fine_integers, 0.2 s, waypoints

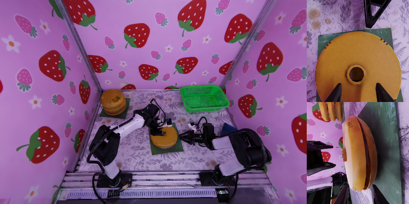R 243 -118 63, 22 92 -31, -7 -30 -95, 33. L 268 17 106, 0 -56 -83, -100 -2 1, 50. Camera -118 77 874, 64 -1 -77, -1 -100 0
24258,-11833,6299,-18772,2213,-1574,3348,26758,1713,10584,19005,-18534,5732,4963

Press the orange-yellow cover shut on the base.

24121,-11819,6318,-18671,2160,-1503,3378,27061,264,10499,18979,-18595,5970,5040
